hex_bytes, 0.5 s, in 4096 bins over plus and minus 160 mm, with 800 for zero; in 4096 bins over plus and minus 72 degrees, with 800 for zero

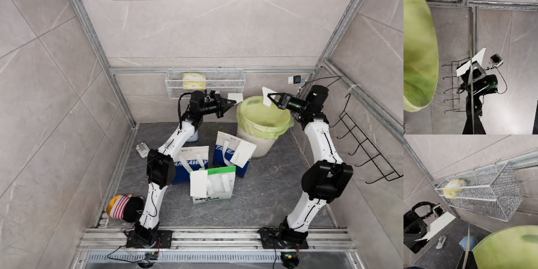R 322 470 642, -77 4 64, 58 47 67, 1. L 148 491 619, 97 -7 23, -8 -100 2, 0. Camera 887, 0 76 65, 100 1 0

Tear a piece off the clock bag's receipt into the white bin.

7FB7F77FA8037FF7FDFFF7E77F480B7FE7F37FDFFF
